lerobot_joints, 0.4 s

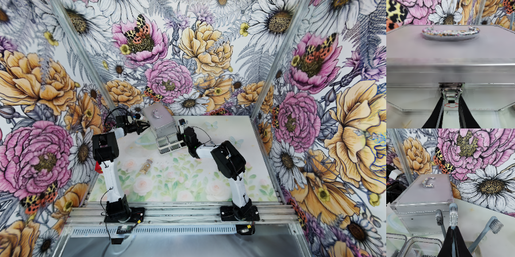R joints 38 118 68 41 11 1, 479 28 177, 88 44 -16, 45 -89 2, 5. L joints 13 138 98 -2 65 39, 571 276 97, 51 -81 -29, -85 -53 0, 22. Camera -149 -51 902, 65 -1 -76, -1 -100 0
{"right_j1.pos": 37.9, "right_j2.pos": 118.1, "right_j3.pos": 68.1, "right_j4.pos": 40.8, "right_j5.pos": 11.0, "right_j6.pos": 1.0, "right_grip.pos": 5, "left_j1.pos": 12.8, "left_j2.pos": 138.1, "left_j3.pos": 98.1, "left_j4.pos": -2.0, "left_j5.pos": 64.5, "left_j6.pos": 39.1, "left_grip.pos": 24}

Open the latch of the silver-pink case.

{"right_j1.pos": 38.0, "right_j2.pos": 119.9, "right_j3.pos": 66.6, "right_j4.pos": 41.6, "right_j5.pos": 11.1, "right_j6.pos": 1.1, "right_grip.pos": 0, "left_j1.pos": 11.8, "left_j2.pos": 137.4, "left_j3.pos": 107.3, "left_j4.pos": -25.3, "left_j5.pos": 55.6, "left_j6.pos": 49.1, "left_grip.pos": 0}
